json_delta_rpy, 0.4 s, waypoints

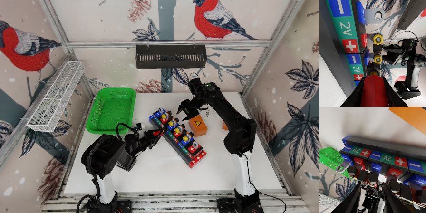R 415 -55 167, 0 51 -86, -75 -57 -34, 42. L 336 63 125, 59 -81 -5, -1 -7 100, 32. Camera -111 72 887, 64 -1 -77, -2 -100 0

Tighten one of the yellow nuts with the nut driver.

{"right": {"position": {"x": -0.1, "y": 2.0, "z": -3.1}, "rotation": {"roll": 0.0, "pitch": 0.6, "yaw": 0.1}, "grip": 0.47}, "left": {"position": {"x": -2.0, "y": 0.0, "z": 10.0}, "rotation": {"roll": -1.1, "pitch": -3.0, "yaw": 0.5}, "grip": 0.00}}
